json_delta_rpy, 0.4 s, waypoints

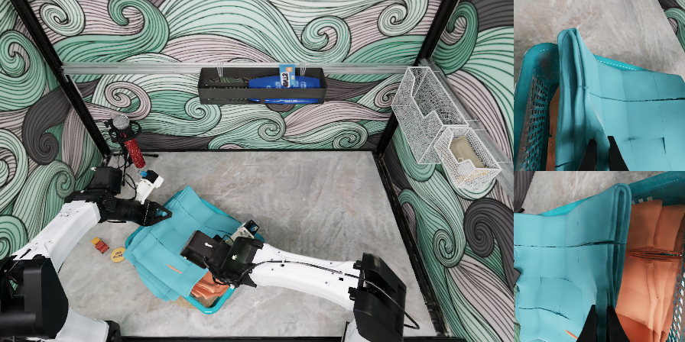R 215 41 165, 56 24 -79, -48 -68 -55, 9. L 335 204 163, 32 -67 -67, -50 -72 48, 9. Camera -125 -63 890, 65 0 -76, 0 -100 0

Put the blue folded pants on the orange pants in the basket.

{"right": {"position": {"x": 2.2, "y": -5.3, "z": 0.2}, "rotation": {"roll": -1.5, "pitch": -0.3, "yaw": -1.0}, "grip": 0.00}, "left": {"position": {"x": 4.2, "y": 0.1, "z": 4.3}, "rotation": {"roll": 0.1, "pitch": -1.2, "yaw": 0.2}, "grip": 0.00}}
